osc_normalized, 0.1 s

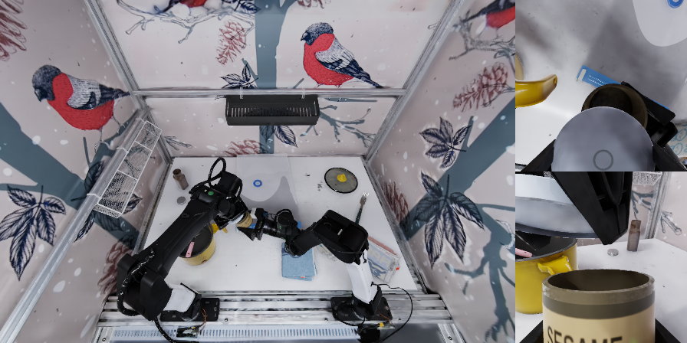R 295 120 108, 31 95 -4, 95 -31 0, 70. L 278 150 182, 28 -18 -94, 50 -81 30, 74. Camera -98 64 897, 64 0 -77, -1 -100 0

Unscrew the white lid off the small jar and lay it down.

[0.003, 0.000, -0.002, -0.005, -0.002, 0.000, 0.37, -0.002, -0.001, 0.001, 0.000, 0.000, 0.000, 0.28]
